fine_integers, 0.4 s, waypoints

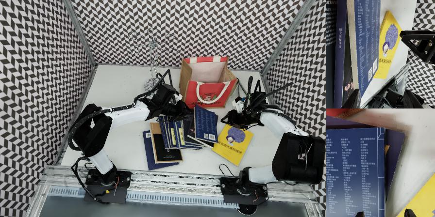R 285 -242 92, 29 48 -83, -1 -86 -51, 34. L 274 -49 153, 15 -81 -56, 4 -56 82, 38. Camera -170 45 867, 55 3 -83, 6 -100 0
28494,-24160,9166,-25897,1152,-3749,3444,27447,-4874,15269,21694,1314,1367,3815

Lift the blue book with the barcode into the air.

28081,-22597,4746,-25961,1220,-3474,3431,27695,-6260,9737,21843,1437,1522,3700
